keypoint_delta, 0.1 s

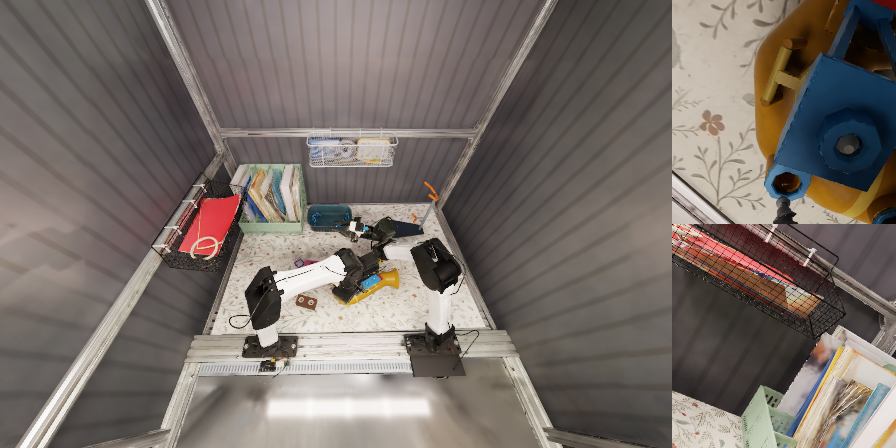R -2 633 505, -98 -19 9, 18 -51 84, 22. L 35 760 275, -1 100 0, 61 1 80, 15. Camera 897, -1 77 63, 100 1 0

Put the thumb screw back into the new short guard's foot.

R500500500501498504499502496 L500503502491500489509500512
